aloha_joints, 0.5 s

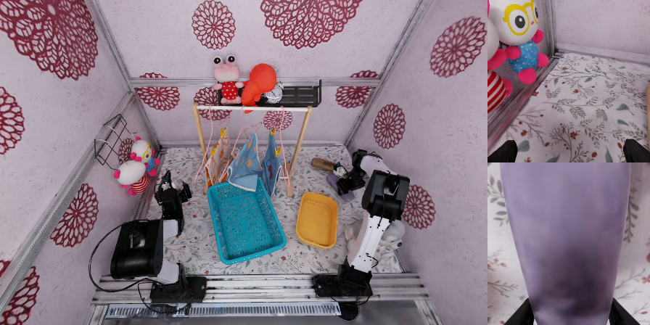R joints -19 128 98 -60 1 -39, 403 -448 36, 1 -3 -100, 35 -94 3, 62. L joints 5 86 21 46 -14 -5, 378 380 126, 90 32 -30, 34 -94 0, 93. Camera -129 63 896, 64 0 -76, -1 -100 0
[0.096, 1.501, 0.368, 0.800, -0.243, -0.081, 1.00, -0.340, 2.228, 1.715, -1.052, 0.024, -0.682, 0.67]

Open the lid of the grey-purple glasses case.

[0.403, 0.719, 0.362, -0.043, 0.546, 0.146, 1.00, -0.350, 1.945, 1.686, -1.197, -0.183, -0.841, 0.61]
